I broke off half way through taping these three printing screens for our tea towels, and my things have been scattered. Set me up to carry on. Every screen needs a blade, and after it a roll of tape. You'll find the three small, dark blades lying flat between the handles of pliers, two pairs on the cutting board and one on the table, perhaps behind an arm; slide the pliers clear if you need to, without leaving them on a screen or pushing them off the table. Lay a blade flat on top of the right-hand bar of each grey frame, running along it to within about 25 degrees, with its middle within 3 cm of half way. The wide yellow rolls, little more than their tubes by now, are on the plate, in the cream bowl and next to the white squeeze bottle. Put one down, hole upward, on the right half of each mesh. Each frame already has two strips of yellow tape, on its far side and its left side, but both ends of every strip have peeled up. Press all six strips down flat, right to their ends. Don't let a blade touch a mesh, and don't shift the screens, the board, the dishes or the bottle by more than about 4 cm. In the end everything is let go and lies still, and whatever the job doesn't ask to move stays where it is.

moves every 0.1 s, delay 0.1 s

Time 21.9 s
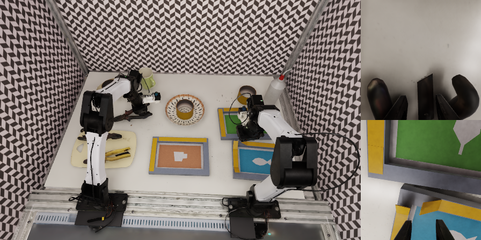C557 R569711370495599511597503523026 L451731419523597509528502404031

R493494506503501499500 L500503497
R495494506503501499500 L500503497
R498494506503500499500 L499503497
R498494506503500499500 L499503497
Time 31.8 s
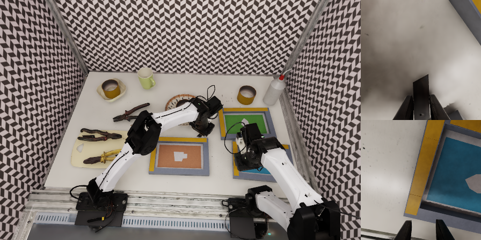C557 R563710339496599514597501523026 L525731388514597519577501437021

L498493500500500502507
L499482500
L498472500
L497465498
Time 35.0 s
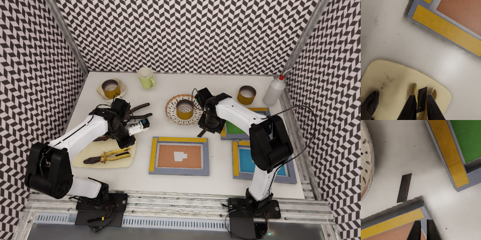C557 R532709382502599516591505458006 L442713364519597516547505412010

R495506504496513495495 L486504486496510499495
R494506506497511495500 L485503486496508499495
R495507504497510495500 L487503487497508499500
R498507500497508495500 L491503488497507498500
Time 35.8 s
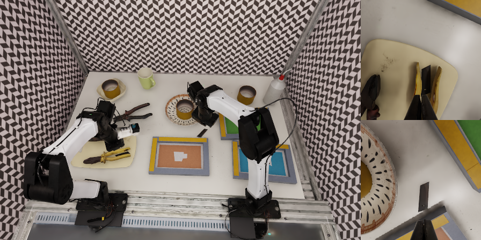C557 R527709389504599515583505444000 L433713361519597514539505408000

R500508497496505494500 L496502490496505498500
R502508495497503494500 L499502491496504498500
R503507492497502494500 L501502492496503497500
R504507492497502495500 L503502493496502497500
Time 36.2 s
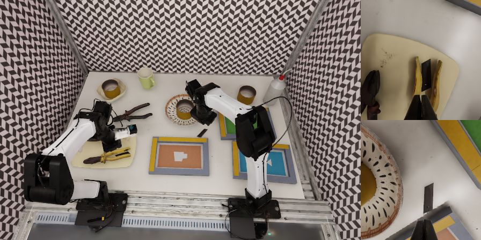C557 R526709391505599514581505441000 L431713361519597513536505407000

R504507492497501495500 L503502493496501497500
R504507493497501495500 L504502493497501497500
R504507493497501495500 L503502493497501498500
R504506494498501496500 L503502494497501498500
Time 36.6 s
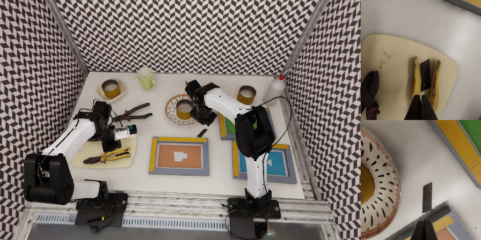C557 R526709390506599514581503441000 L432713360520597512536504407000

R503504495498501497500 L502501496
R502502497 L501501498
R502502498
hold
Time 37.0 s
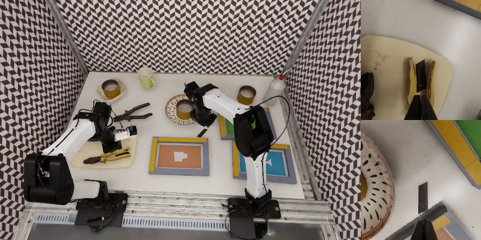C557 R527710389509599512580499440000 L432714359522597510535502406000

hold
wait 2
R499508500500500500517 L500508501500500500490
R498515501500501500517 L500515501
R498521501500502500527 L501520502
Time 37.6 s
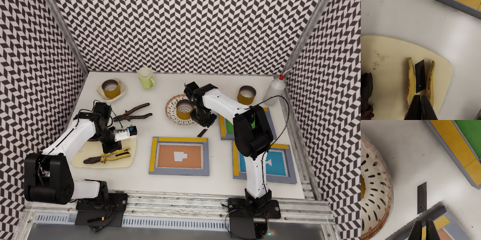C557 R527711388510599511580499440010 L432715358522597509535501406000

R498526501501503500515 L501521505
R498525501501502501508 L501519508
R497523503 L501519509503500500500
R497522504 L501519509503500500500
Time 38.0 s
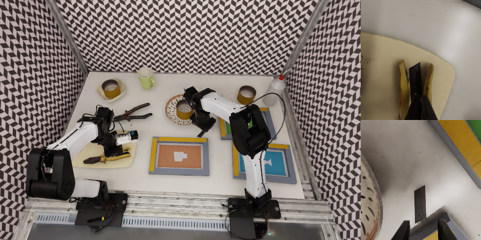C557 R527718388511599509579497438030 L432722357522597507535498406000

R497522504 L501519508504500500500
R497517503 L501513508504500500500
R497513503 L501507508504500500500
R497511503 L501504509504500500500
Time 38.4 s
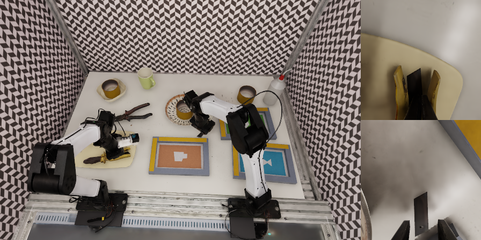C557 R527723388511599510578497438030 L432727357522597507535499406000

R498511502 L501503506503500500514
R499512500 L500502504502500500510
R499511500 L500501504502500500519
R499511500 L500501503501500500510
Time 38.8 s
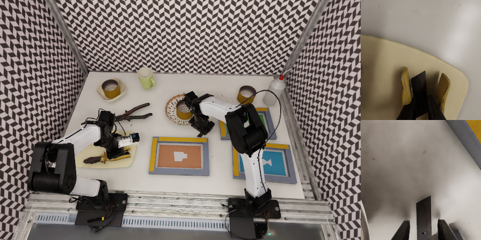C557 R527726388511599511578498438030 L432728358522597508535500406015

R499508501 L500502503501500500517
R499507500 L500502502501500500511
R499505500 L500504502501500500506
R499504499 L500506501
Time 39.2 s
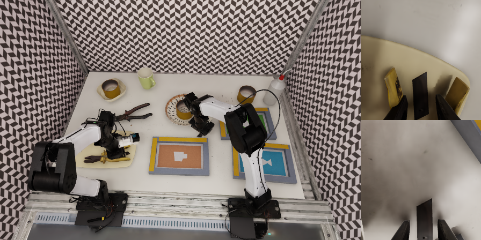C557 R527727389510599511578499438030 L432728358522597509535501406031

R500504499 L500508501
R500504499 L500509501
R500504499 L500506501
R500504499 L500505501
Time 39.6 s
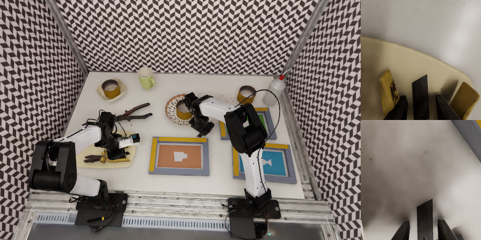C557 R527727389510599511578499438030 L433730358522597509535501406031

R500504499 L500505500
R500504499 L499505500
R500504499 L500505500
R500504499 L500505500
R500504499 L499505500
R500504499 L499505500
R500504499 L500505500
R500504499 L500505500
R500504499 L500505500
R500504499 L499505500
R500504499 L499505500
R500504499500500500495 L500505500500500501495
R500505499500500500495 L500505500500500501495
R500505499500500500494 L499505499500500501494
R501504498499500500494 L499505498499500501494
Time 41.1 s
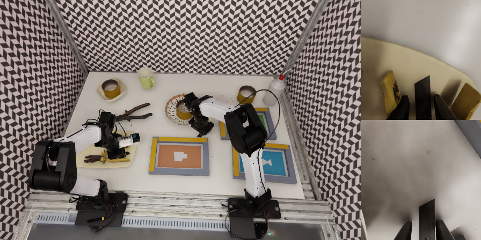C557 R526727389510599512579500438025 L433730359523597511535502406025

R502504497499500500494 L499504497499500501494
R503504497499500499494 L499504497498500501494
R504504496498500499494 L499504497498500501494
R503504496498500499494 L499504496498500501494
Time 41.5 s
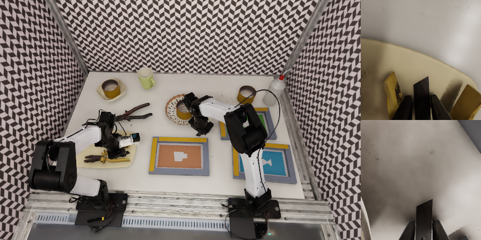C557 R526727390509599513579501438017 L433730360523597511535502406017

R503504496498500499494 L498504496498500502494
R503503496498500499495 L498504496498500502495
R503496496498500499507 L498496496498500502495
R503488496 L498488496498500502507
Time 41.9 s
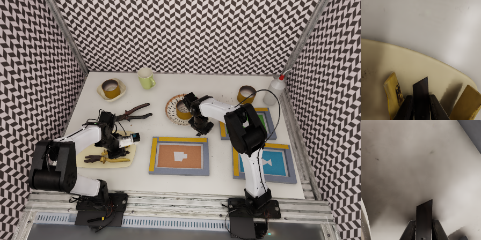C557 R526727390509599513579501438017 L433730360523597511535502406016

R503479496 L498478496
R503470496 L498468496
R502461498 L499460501
R499454502 L499457501
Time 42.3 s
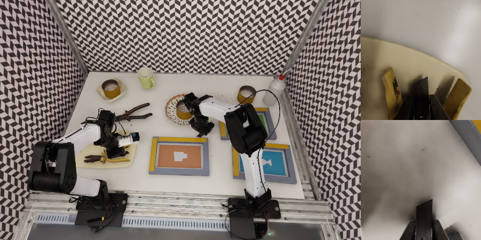C557 R527726388511599510579497438017 L433726359523597509535500406016

R500450502 L500458499
R501447501 L501460498499499501500
R510449497502501502500 L508464506499495501500
R518452494 L516468512499493501500
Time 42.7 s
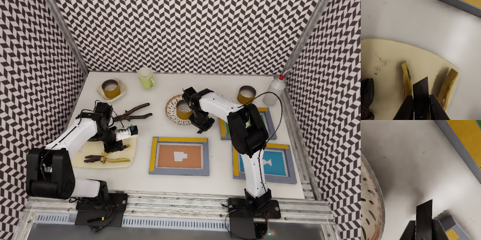C557 R526717388511599510579497438017 L433716361523597510535501406016

R529460490 L524477521499491502500
R537467488 L527486527499489502500
R536475488 L523491526499489502500
R537481488 L523494530501488501500
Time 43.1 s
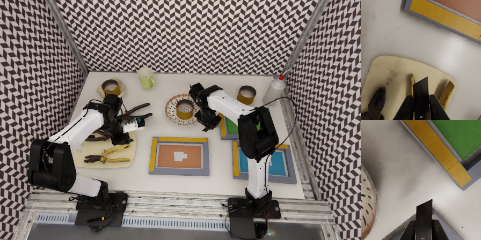C557 R534710385511599510577497436017 L441711366522597508539499408016

R537485489502498502500 L525494535503488501500
R540488488502498502500 L529495539504489501500
R540487493504499503500 L532496540504489501500
R539487497505498504500 L533495539505489501500
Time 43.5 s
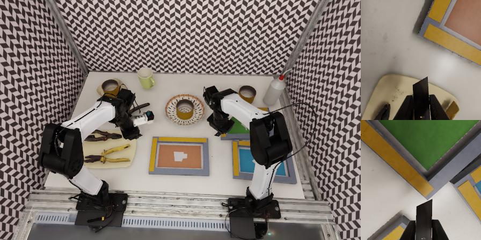C557 R547710379513599506576494435017 L450713374520598508545497411016

R538487499505497504500 L534495538505489500500
R539487501505497504500 L537495533505489500500
R539487503505496503500 L540495530505489500500
R539487503505496503500 L541494526504489500500
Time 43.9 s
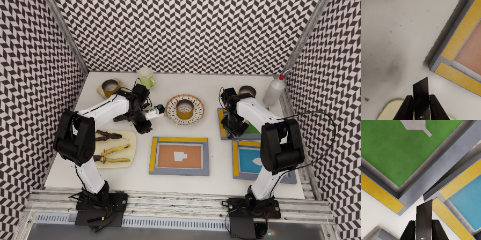C557 R563710376512599506574495433017 L462716383519598510552498415016

R539487504505496503500 L543494521504489500500
R540487505505495503500 L544493516504488501500
R539487505505495502500 L545494512504488501500
R540487505505495502500 L546493510504488500500
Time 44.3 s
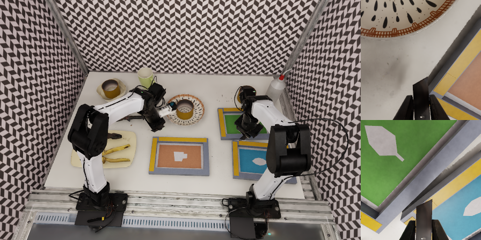C557 R576710375512599506573495432017 L475717386518598511557499418016

R540487505506495502500 L545494509504488500500
R540487505506495502500 L544494508503488500500
R541487505505490501500 L545493508503488500500
R541487506505485500500 L545493507503488501500
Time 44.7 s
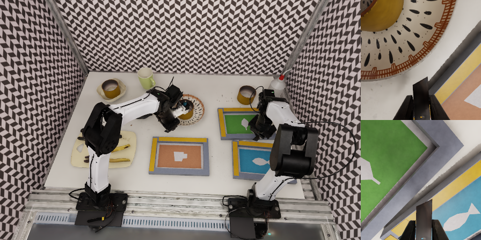C557 R590711374511599506573496432017 L490719387518598513562499422016

R541487506505482499500 L544494506503488501500
R542487508504479498500 L543494505502488501500
R542488510504478498500 L542495505502488502500
R543488512504477498500 L541495506502488502500
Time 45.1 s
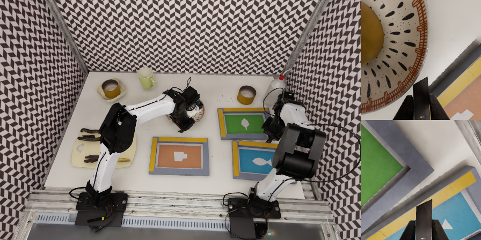C557 R603710371510599506580496441017 L505720387518597515568499427016

R542489506504476498500 L541494505502489502500
R541489500504476497500 L540495504501489502500
R539489495504476497500 L539495504501489503500
R527490485504476497500 L523495501501491503500
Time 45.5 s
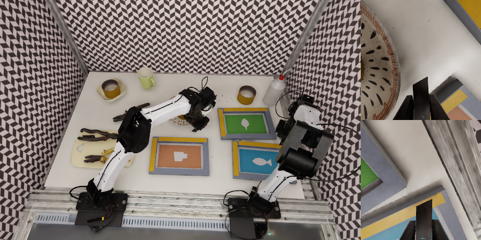C557 R616711369510599507589494455017 L521720389518597517573499432016

R515491476504476497500 L506495497500493504500
R505491471504477497500 L492494494500495505500
R502485482505482497500 L493492499501496504500
R503482489507484496500 L496491502503497502500
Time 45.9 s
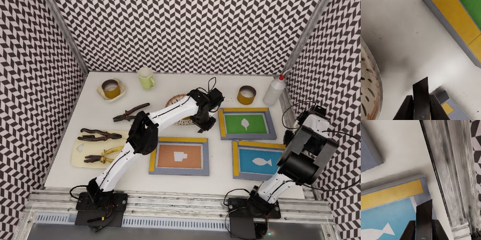C557 R620712357509599506596493474017 L525721388515598516576499435016

R502486491506486497500 L498491503503497502500
R500489487505487498500 L499492503503498501500
R501487490505489498500 L501493502
R501486494506490498500 L501498500
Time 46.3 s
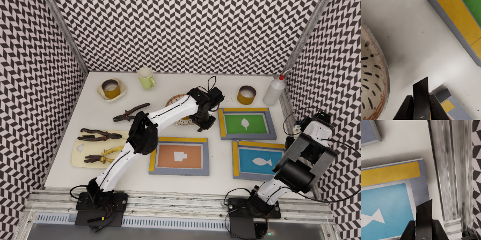C557 R620712351510599507598491484017 L524719389513597518578501437016

R501487496506492498500
R500488496506493498500 L502499499
R501488497506493498500 L502499499
R501488498506494498500
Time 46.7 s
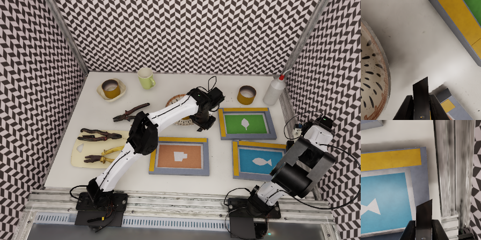C557 R619712348510599508599491489017 L524719389512597519578502437016

R502487499506494498500
R501487502506495498500
R502487504506496498500
R501488505506497499500
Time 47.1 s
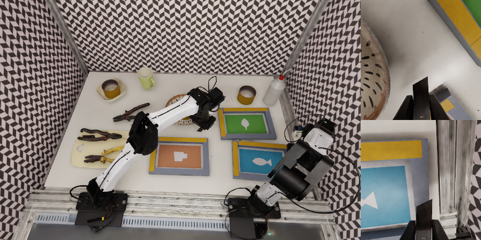C557 R619712346510599508599490492017 L525719389512597519578502437016

R501488506506498499500
R501488506506498499500
R502488506506498499500
R502490505505499499500
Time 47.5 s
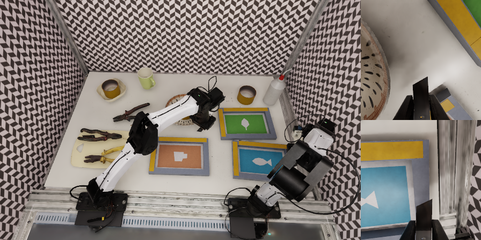C557 R619711347511599510599490493017 L525719389512597519578502437016

R502493504503499499500
R501495504
R502496503
R502496503
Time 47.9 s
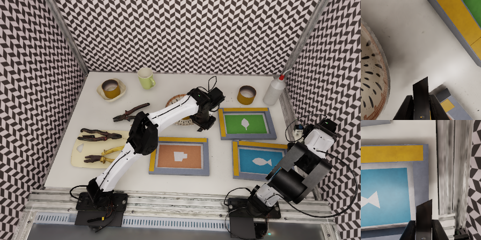C557 R619710347511599513599490494017 L525719389512597519578502437016

R502497502
hold
hold
hold
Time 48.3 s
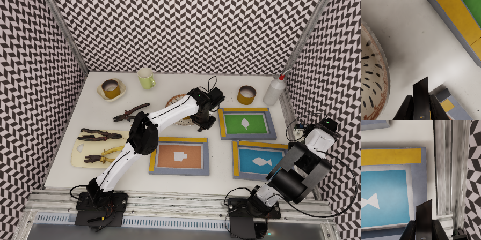C557 R620709348511598513599489494017 L525719389513597519578502437016

R500508500 L500508500
R500516500 L500516500
R501523500 L499523499
R500530499 L499523499
R500532499 L501519501
R500532499 L503514502502500497500
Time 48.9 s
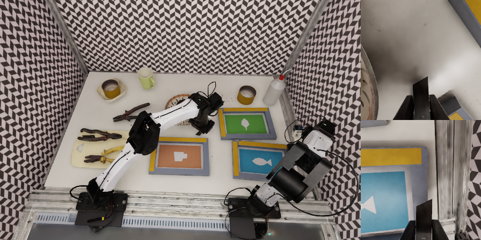C557 R620713348512598514599489494017 L523728388510598517578503437016

R500526499 L503510503502500497500
R500522499 L503507502501500497500
R499519499 L502506502
R498519498 L500509501
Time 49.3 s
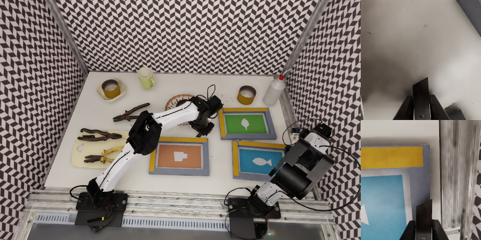C557 R621719348512598514599488494017 L524731388512598518578502437016

R497517496 L499509500
R497515496498501502500 L498509500
R496512496498501502500 L498508500
R496511495498501503500 L498507500
